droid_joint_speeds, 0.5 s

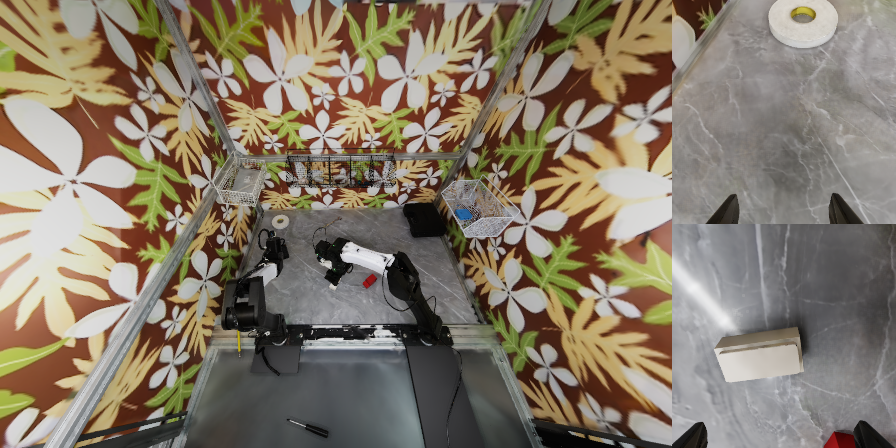R joints 56 127 110 -73 1 2, 233 55 79, -1 -2 -100, 81 -58 1, 82. L joints 5 83 36 9 -12 -8, 376 368 96, 73 26 -63, 32 -95 -2, 51. Camera -138 52 922, 64 2 -77, 0 -100 -2

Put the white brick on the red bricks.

[0.01, 0.01, -0.03, 0.05, 0.00, -0.27, 0.06, 0.00, 0.00, 0.00, 0.01, 0.00, -0.01, 0.45]
